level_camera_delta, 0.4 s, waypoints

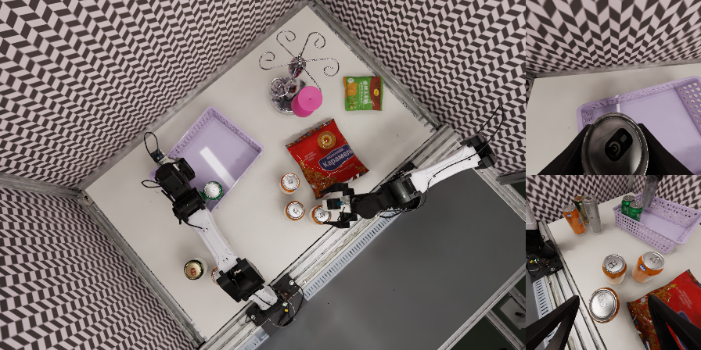R 200 1208 64, -81 58 -7, -8 1 100, 89. L -298 1212 197, -42 70 57, 80 0 59, 57. Camera 1382, 0 99 14, 100 0 0

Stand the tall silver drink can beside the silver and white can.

R507507526505497501501 L499412501507500505460
